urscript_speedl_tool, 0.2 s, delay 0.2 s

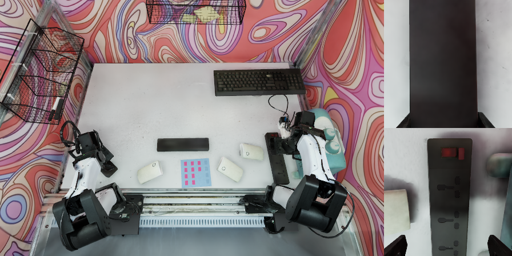R 361 865 350, 0 98 21, 100 0 3, 80. L -411 917 326, -33 89 31, 67 -1 74, 57. Camera 945, -1 89 46, 100 1 0

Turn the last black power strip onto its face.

speedl(in_tool([0.004, -0.001, -0.001, 0.00, 0.01, 0.00]), a=5) # right
rq_move(34) # right
speedl(in_tool([-0.002, 0.003, 0.000, 0.00, 0.00, 0.00]), a=5) # left
rq_move(212) # left
